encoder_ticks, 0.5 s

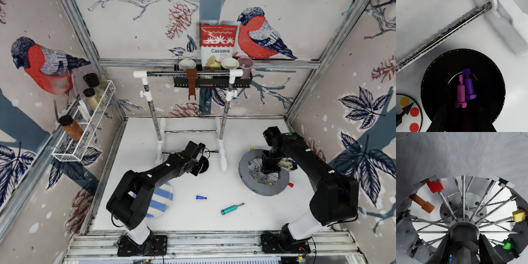R joints 10 95 78 -73 0 108, 297 -259 130, 1 1 -100, -99 16 -1, 32. L joints -33 97 61 -24 1 1, 342 82 80, 41 -27 -87, -55 -83 0, 33. Camera -93 87 894, 63 -2 -77, -1 -100 1
2158,3127,2938,1223,2050,3278,32,1668,3155,2743,1778,2055,2060,33

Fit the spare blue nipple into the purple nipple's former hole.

2158,3127,2938,1223,2050,3278,0,1725,2983,2642,1787,2256,2252,34
